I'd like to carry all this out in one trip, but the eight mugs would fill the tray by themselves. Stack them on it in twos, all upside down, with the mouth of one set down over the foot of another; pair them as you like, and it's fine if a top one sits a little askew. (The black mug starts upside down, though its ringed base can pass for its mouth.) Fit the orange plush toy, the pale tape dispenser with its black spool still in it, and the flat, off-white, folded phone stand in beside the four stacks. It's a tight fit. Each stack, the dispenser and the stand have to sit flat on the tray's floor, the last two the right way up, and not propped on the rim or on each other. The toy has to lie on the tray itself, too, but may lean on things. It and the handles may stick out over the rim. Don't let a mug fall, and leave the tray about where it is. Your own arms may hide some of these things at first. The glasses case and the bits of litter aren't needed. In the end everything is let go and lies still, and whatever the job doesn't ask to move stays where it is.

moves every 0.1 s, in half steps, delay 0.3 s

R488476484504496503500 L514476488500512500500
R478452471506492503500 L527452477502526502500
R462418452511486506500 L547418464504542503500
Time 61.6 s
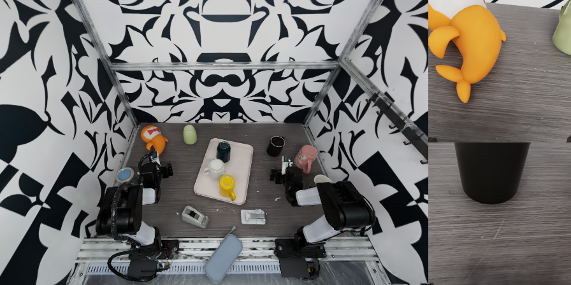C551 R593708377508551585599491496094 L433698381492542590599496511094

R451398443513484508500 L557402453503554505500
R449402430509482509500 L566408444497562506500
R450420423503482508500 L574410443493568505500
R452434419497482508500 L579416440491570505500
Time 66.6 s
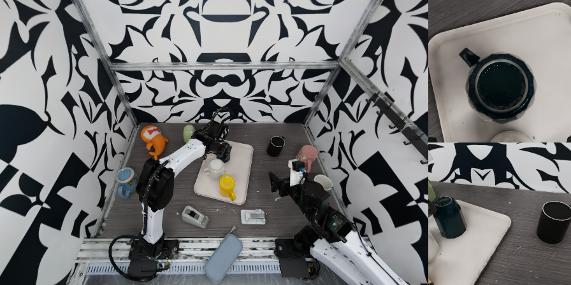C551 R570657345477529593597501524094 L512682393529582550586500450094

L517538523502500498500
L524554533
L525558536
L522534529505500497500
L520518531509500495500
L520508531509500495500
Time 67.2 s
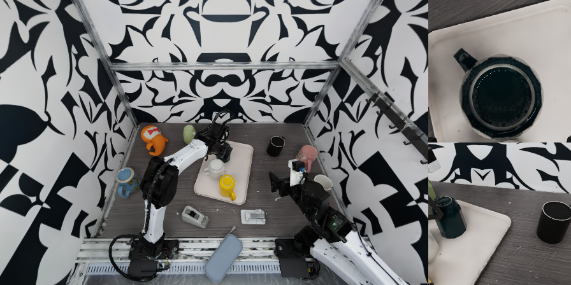C551 R570657345477529593597501524094 L514690395528583548587500450094

L520510531509500495500
L517516524506500497500
L512514516
L510508515
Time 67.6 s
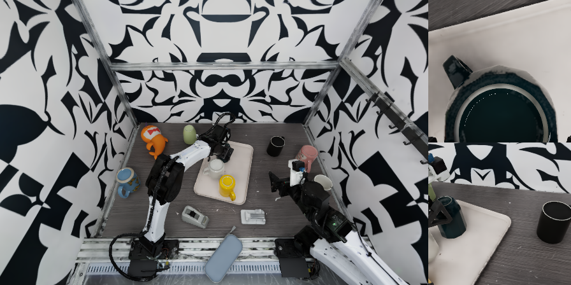C551 R570657345477529593597501524094 L516695399528582549587500450094

L510506515
L510508517
L510512517
L510512515
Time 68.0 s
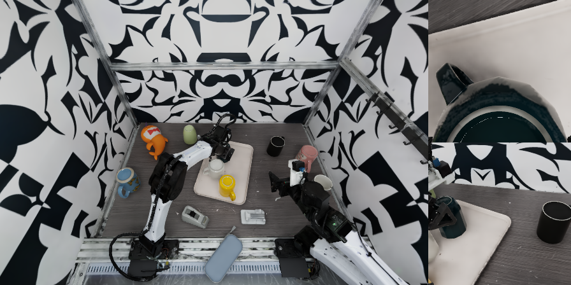C551 R570657345477529593597501524094 L517698400528582550587501450094

L508506513
L507502511
L505496509
L505496509
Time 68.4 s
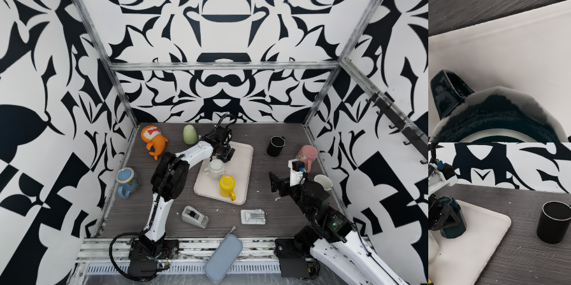C551 R570657345477529593597501524094 L518700402528582550587501450094

L503498506
L503498506
L503498506
L501500504
hold
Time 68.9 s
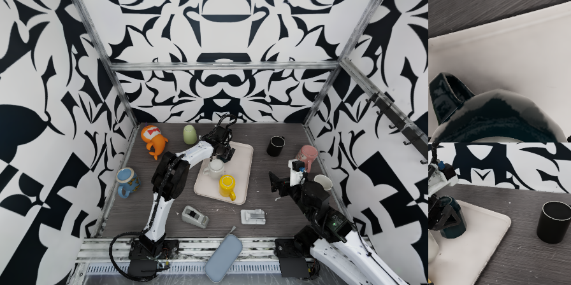C551 R570657345477529593597501524094 L518700402528582550587501450094

hold
hold
L500500500498500500460
L500500500498500500460
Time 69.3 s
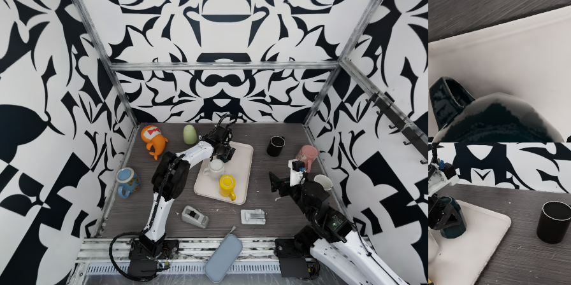C551 R570657345477529593597501524094 L519700403529581551587501450094

L498500500498502500460
L498500498498502500460
L501500496498502500460
L501500496
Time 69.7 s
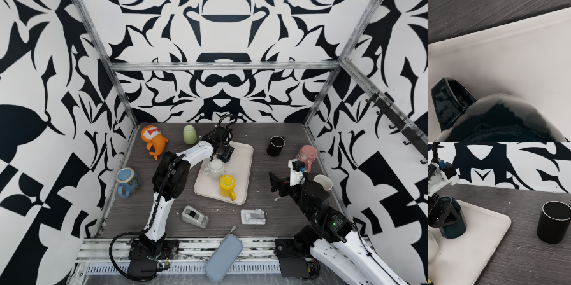C551 R570657345477529593597501524094 L519700403529581551587501450079

hold
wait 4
L504460503505500497490
L509420509509500495490
L506374513509500495490
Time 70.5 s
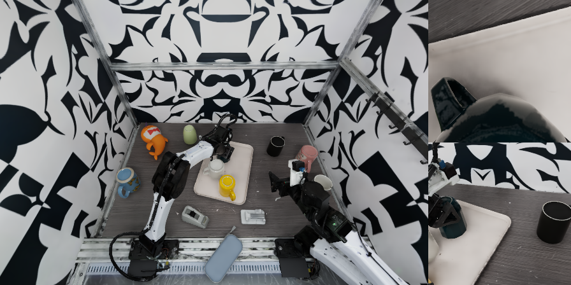C551 R570657345477529593597501524094 L519700403529581551587501450080

L505330521513498494490
L497370550513488492490
L487438569509480495490
L481518554500480502490
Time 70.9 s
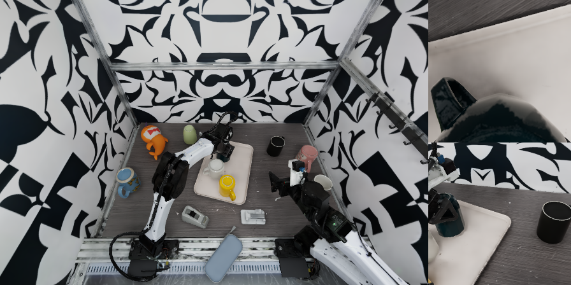C551 R570657345477529593597501524094 L519697402528583548587500450080

L473572535493482507490
L474554515495486505490
L484506514504490501490
L493468521513492496490
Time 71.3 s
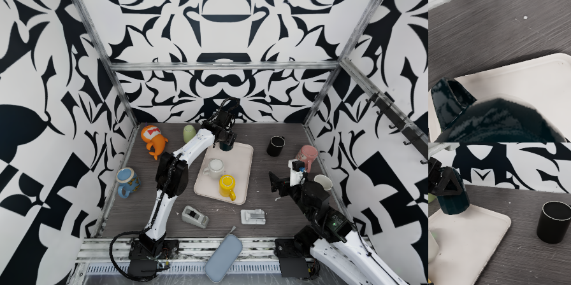C551 R570657345477529593597501524094 L521681410530579554588499452080

L496460526517492494490
L496460526517492494490
L496460528517492494490
L497460524515492494490
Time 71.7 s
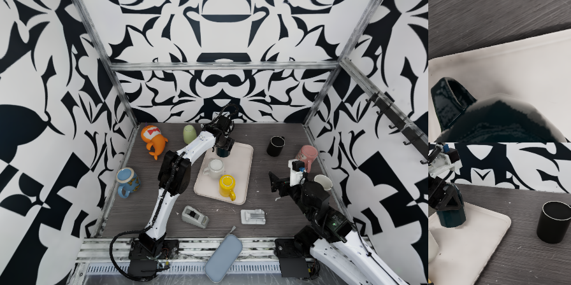C551 R570657345477529593597501524094 L518693409524585546589499455080

L495464520513494496490
L496470514511496495490
L497472508508498497490
L500476502506500497490
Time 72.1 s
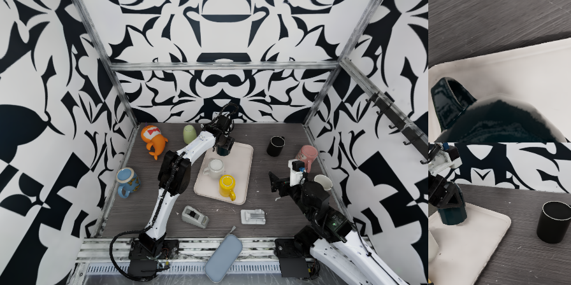C551 R570657345477529593597501524094 L518692411524584550590500457080

L502478500
L502486498
L502496498
L500506498
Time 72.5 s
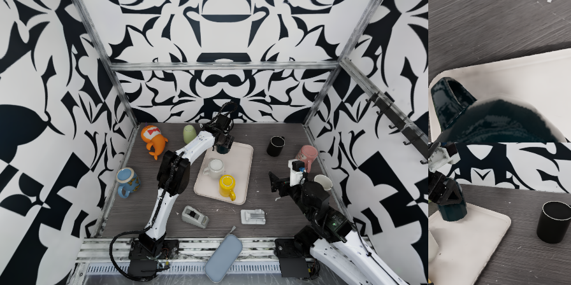C551 R570657345477529593597501524094 L518689412524581553591501458080

L500508498
L500508498
L500506498
L500506498
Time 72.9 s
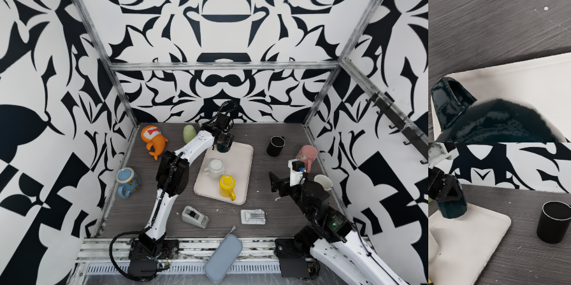C551 R570657345477529593597501524094 L518687412524580554591500458080

L500506498
L502504498
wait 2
L502522500
L502536500498500502490
L502538500
L504536503
L505536507
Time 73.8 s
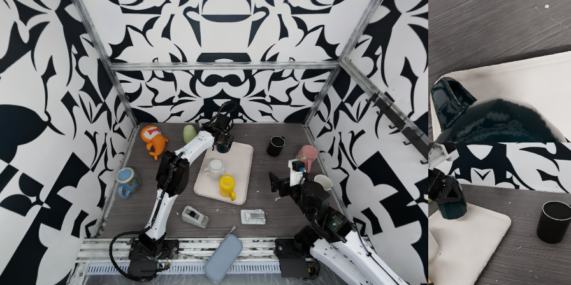C551 R570657345477529593597501524094 L518688412524581554591500458080

L505538507
L505536505
L505536505
L503540505
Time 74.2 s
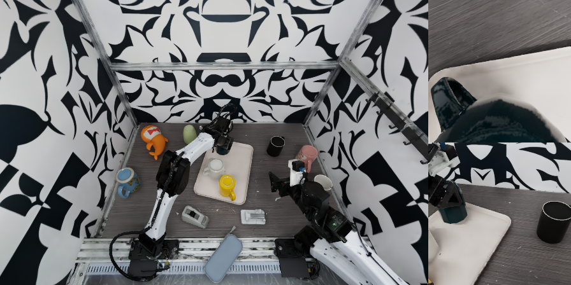C551 R570657345477529593597501524094 L517692412524581553591501458080

L503542505
L504544503
L504540503
L504536503
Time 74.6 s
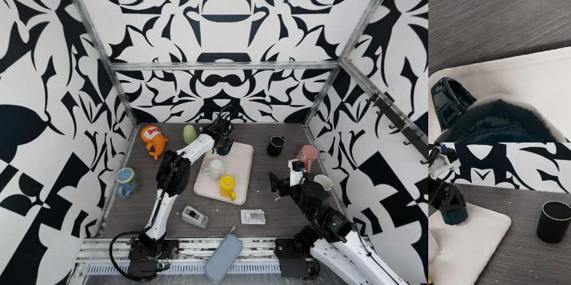C551 R570657345477529593597501524094 L518694412524581554591500458080

L502534502
L502532502
L502532502
L502532500
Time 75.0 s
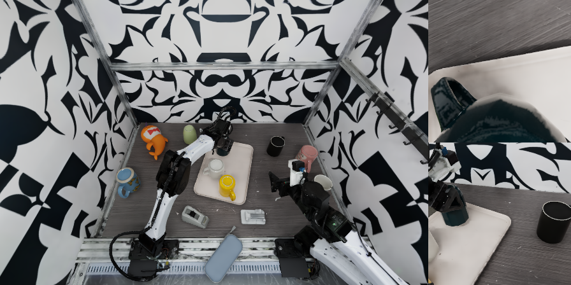C551 R570657345477529593597501524094 L518695412525580554591500458080

L502532500
L500530500
L500518498
L500504500
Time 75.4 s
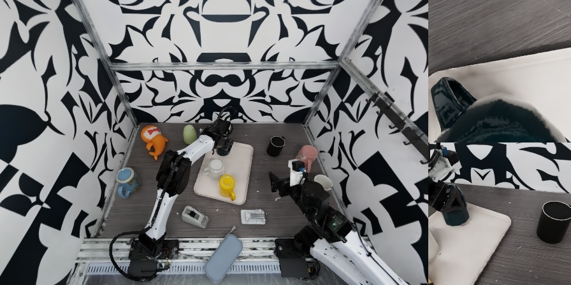C551 R570657345477529593597501524094 L518696412525580555591500458080

hold
hold
hold
hold
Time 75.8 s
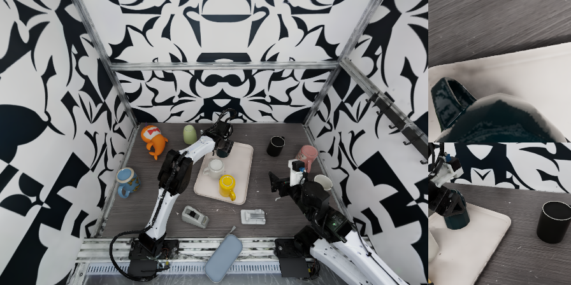C551 R570657345477529593597501524094 L518700412524581553591501458080

R496500487493484491500 L500498500500500500515
R491502475488468482500 L500498500500500500515
R484508457481448473500 L500498500500500500514
R467510445478430471500 L497502495
R457530434474416468500 L487480476
R447552428470408466500 L479458459
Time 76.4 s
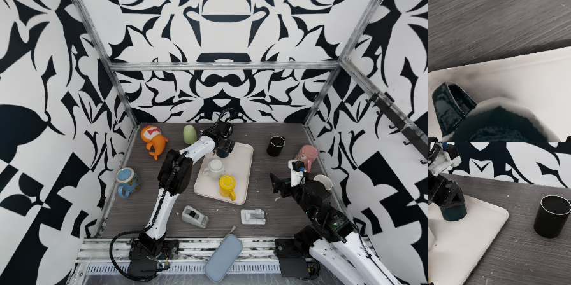C551 R573659344476535590596497527094 L518699413525580555591500458093

R444570422468404465500 L472430442
R443574418468402469500 L465408429
R449570418472404472500 L445402442498504500500
R454566419474406472500 L423414455500506500500
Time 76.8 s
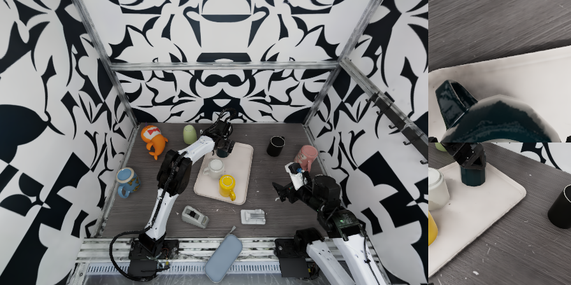C551 R572665339460552575583487554094 L517696412525580554591500458093

R460566422475408474500 L399452484502512498500
R466564423477412475500 L377484512505516497500
R469556429479420477500 L373516529507522495500
R473548434480426481500 L386528537513528492500
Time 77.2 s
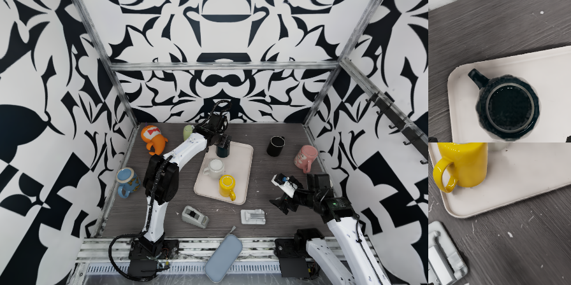C551 R568677331448571547556487582094 L512679406527577558591500458093

R483538447484442484500 L402530537517534490500
R490532456486456486500 L412522539522536487500
R494516469491472493500 L417518543526536485500
R495506475494482497500 L415530543524536485500
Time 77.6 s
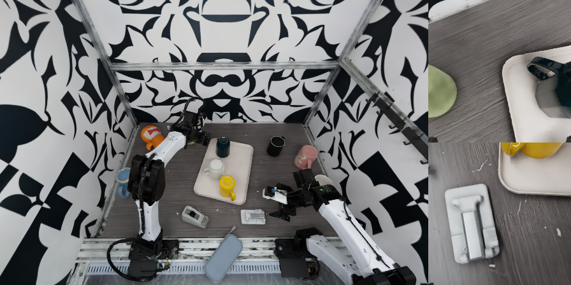C551 R564690322447584513516494599094 L485680412530574560590499456093

R497500479492490499500 L426546536518536486500
R497500479492492501500 L437560530514534490500
R497500479490494501500 L461552519510530489500
R495498479490494503500 L476530515511528491500
